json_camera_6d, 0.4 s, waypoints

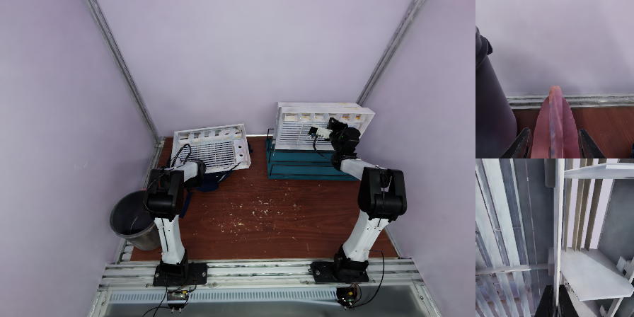R 444 -180 900, 5 -80 59, -2 -59 -80, 3. L -347 123 864, -96 16 24, 3 -77 63, 41. Camera 861, -1 -63 -78
{"right": {"position": [0.444, -0.180, 0.900], "rotation": [-0.999, -0.026, 0.041, -0.018, -0.593, -0.805], "gripper": 0.003}, "left": {"position": [-0.347, 0.123, 0.864], "rotation": [-0.291, -0.611, -0.736, 0.029, -0.775, 0.631], "gripper": 0.041}}

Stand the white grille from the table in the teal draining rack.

{"right": {"position": [0.441, -0.161, 0.930], "rotation": [-0.999, -0.018, 0.033, -0.014, -0.633, -0.774], "gripper": 0.000}, "left": {"position": [-0.347, 0.123, 0.864], "rotation": [-0.290, -0.612, -0.736, 0.030, -0.774, 0.632], "gripper": 0.042}}
